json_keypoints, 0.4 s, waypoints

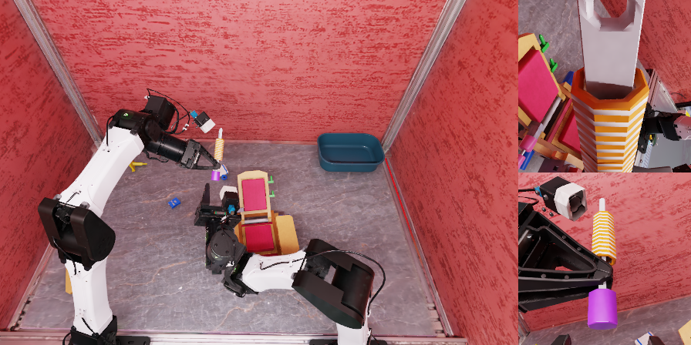R 324 41 257, 98 9 16, 14 -92 -36, 42. L 382 51 283, -5 -87 -49, -58 -37 72, 12. Camera -117 -55 872, 63 -1 -78, 1 -100 2
{"right": {"points": [206.2, 30.0, 238.1, 319.7, 70.1, 267.9, 328.7, 12.5, 245.8]}, "left": {"points": [387.1, 156.1, 341.5, 372.5, 45.5, 294.7, 390.7, 57.2, 271.8]}}

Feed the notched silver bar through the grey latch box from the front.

{"right": {"points": [220.4, 32.3, 240.9, 333.1, 75.6, 270.1, 343.4, 16.6, 248.4]}, "left": {"points": [387.1, 156.1, 341.6, 375.8, 47.6, 290.5, 387.4, 55.1, 276.0]}}
